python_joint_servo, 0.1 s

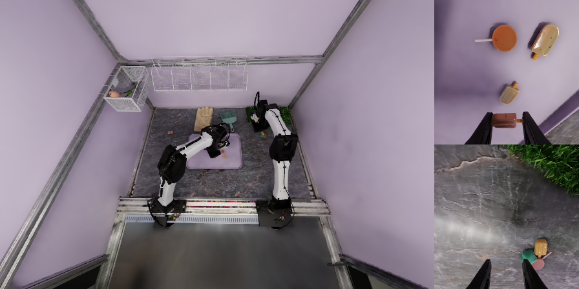R joints 5 144 133 -78 0 -16, 492 -265 51, 2 1 -100, 33 -94 0, 37. L joints -39 124 97 -65 -1 24, 314 51 46, -4 3 -100, -89 -46 2, 32. Camera 0 0 850, 44 3 -90, 1 -100 -3
right.servo_j([0.081, 2.518, 2.327, -1.355, 0.007, -0.278])
right.gripper.move(0.037)
left.servo_j([-0.684, 2.159, 1.695, -1.137, -0.015, 0.410])
left.gripper.move(0.032)

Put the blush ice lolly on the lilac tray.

right.servo_j([0.033, 2.495, 2.333, -1.365, 0.007, -0.314])
right.gripper.move(0.038)
left.servo_j([-0.755, 2.082, 1.657, -1.089, -0.020, 0.490])
left.gripper.move(0.026)
